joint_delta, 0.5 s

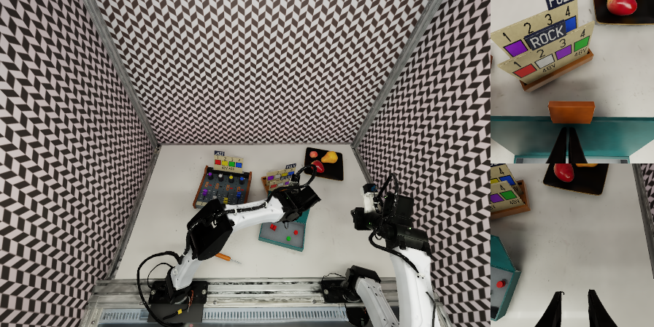R joints -18 40 44 -53 -12 -14, 215 -334 187, 65 0 -76, 0 -100 0, 24. L joints -63 119 95 -35 -32 -39, 306 -110 121, 65 -17 -74, -27 -96 -2, 3. Camera -123 71 879, 64 0 -77, -1 -100 0

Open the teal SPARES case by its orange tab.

R500500500500500500501 L521535552489532516499
